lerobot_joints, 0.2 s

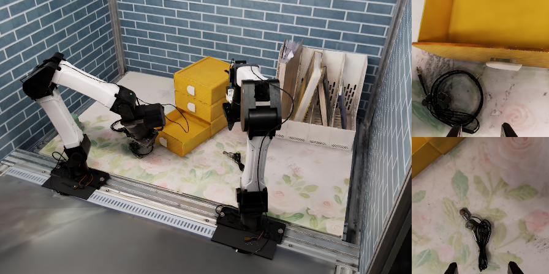R joints 26 88 73 -59 -2 -10, 295 -159 139, 21 15 -97, 57 -82 0, 42. L joints -67 75 44 -48 -32 -49, 173 128 81, 55 7 -83, -19 -96 -21, 32. Camera -777 -466 919, 75 29 -60, 36 -93 0
{"right_j1.pos": 25.6, "right_j2.pos": 88.3, "right_j3.pos": 73.1, "right_j4.pos": -59.2, "right_j5.pos": -2.2, "right_j6.pos": -9.8, "right_grip.pos": 47, "left_j1.pos": -67.1, "left_j2.pos": 75.2, "left_j3.pos": 43.6, "left_j4.pos": -48.1, "left_j5.pos": -32.1, "left_j6.pos": -49.2, "left_grip.pos": 36}

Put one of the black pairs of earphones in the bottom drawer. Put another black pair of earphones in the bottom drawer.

{"right_j1.pos": 23.9, "right_j2.pos": 83.5, "right_j3.pos": 66.5, "right_j4.pos": -55.5, "right_j5.pos": -3.0, "right_j6.pos": -12.9, "right_grip.pos": 47, "left_j1.pos": -66.5, "left_j2.pos": 76.0, "left_j3.pos": 44.5, "left_j4.pos": -50.5, "left_j5.pos": -31.2, "left_j6.pos": -49.9, "left_grip.pos": 36}
